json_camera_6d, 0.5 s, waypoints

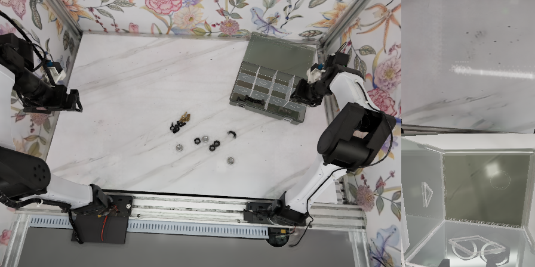R 386 -145 839, -16 6 99, 92 37 13, 29. L -426 -75 648, 0 32 95, 100 -4 2, 95. Camera 792, 0 -31 -95
{"right": {"position": [0.386, -0.145, 0.839], "rotation": [0.353, -0.929, 0.112, 0.921, 0.366, 0.130], "gripper": 0.029}, "left": {"position": [-0.426, -0.075, 0.648], "rotation": [-0.048, -0.946, 0.321, 0.999, -0.045, 0.017], "gripper": 0.095}}

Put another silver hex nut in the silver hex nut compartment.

{"right": {"position": [0.368, -0.136, 0.760], "rotation": [0.329, -0.938, 0.109, 0.936, 0.339, 0.097], "gripper": 0.030}, "left": {"position": [-0.426, -0.075, 0.648], "rotation": [-0.048, -0.946, 0.321, 0.999, -0.045, 0.016], "gripper": 0.095}}
